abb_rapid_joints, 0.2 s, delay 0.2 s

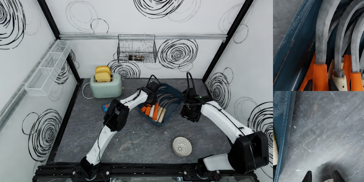R joints 14 81 64 -61 10 43, 276 -262 148, 24 -13 -96, -50 -87 -1, 31. L joints -40 142 121 -42 -7 -21, 464 -55 52, 42 -20 -88, -31 -95 7, 21. Camera -132 68 872, 65 -2 -76, -1 -100 1
T_ROB_R: MoveAbsJ [14.4,80.7,63.6,-60.8,10.4,43.4], vmax, fine, tool0;
T_ROB_R: g_MoveTo 31.0;
T_ROB_L: MoveAbsJ [-39.6,141.6,120.8,-42.4,-7.0,-21.1], vmax, fine, tool0;
T_ROB_L: g_MoveTo 20.9;

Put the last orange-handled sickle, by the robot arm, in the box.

T_ROB_R: g_MoveTo 31.3;
T_ROB_L: MoveAbsJ [-39.7,141.5,114.3,-34.1,-6.7,-21.5], vmax, fine, tool0;
T_ROB_L: g_MoveTo 0.0;
